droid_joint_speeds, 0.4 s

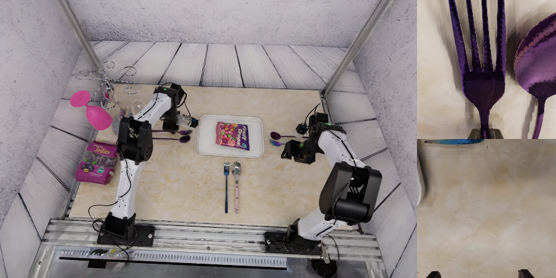R joints -10 95 66 -56 -15 -2, 312 -313 91, 13 23 -96, -11 -96 -25, 55. L joints -15 144 125 -72 -1 75, 462 189 21, -2 3 -100, -100 0 2, 5. Camera -114 -2 927, 51 2 -86, 5 -100 0

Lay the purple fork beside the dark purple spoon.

[0.00, 0.00, 0.00, 0.00, 0.00, 0.00, 0.42, 0.00, 0.01, -0.02, 0.03, 0.00, 0.00, 1.00]
